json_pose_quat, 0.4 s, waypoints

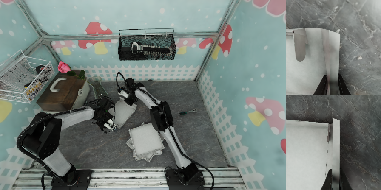R 481 32 35, 19 36 -92, 87 -49 -2, 10. L 308 156 19, 13 -11 -99, -76 62 -17, 14. Camera -53 -79 796, 62 0 -78, 0 -100 0
{"right": {"position": [0.481, 0.032, 0.035], "rotation": [0.110, -0.847, -0.491, -0.173], "gripper": 0.010}, "left": {"position": [0.308, 0.156, 0.019], "rotation": [0.035, -0.427, 0.900, -0.076], "gripper": 0.014}}

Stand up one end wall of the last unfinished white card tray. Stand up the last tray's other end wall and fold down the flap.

{"right": {"position": [0.480, 0.031, 0.037], "rotation": [0.103, -0.846, -0.494, -0.172], "gripper": 0.006}, "left": {"position": [0.307, 0.156, 0.024], "rotation": [0.033, -0.420, 0.904, -0.074], "gripper": 0.010}}
